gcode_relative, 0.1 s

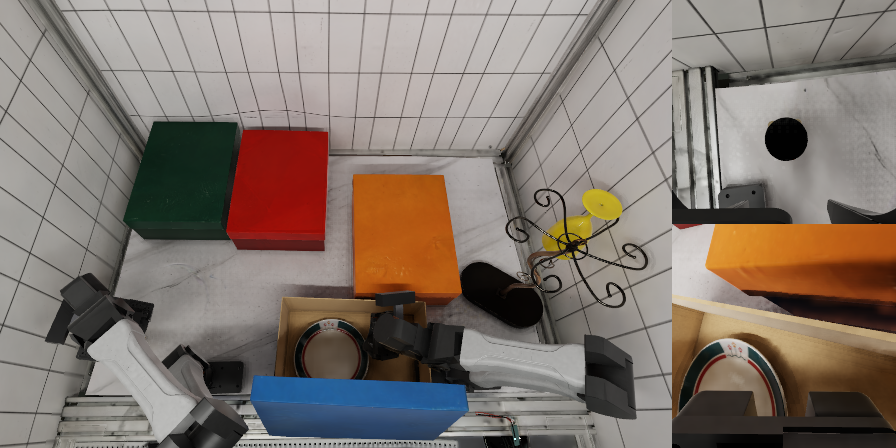R 60 -92 34, 35 49 -80, 21 -87 -45, 10. L 72 410 119, 5 41 -91, 99 -12 0, 74. Camera -87 -1 959, 46 -2 -89, -1 -100 1

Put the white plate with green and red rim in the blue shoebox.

T1 G91 G1 X0.0 Y0.0 Z0.0 A-0.1 B-0.1 C0.1 S43.6
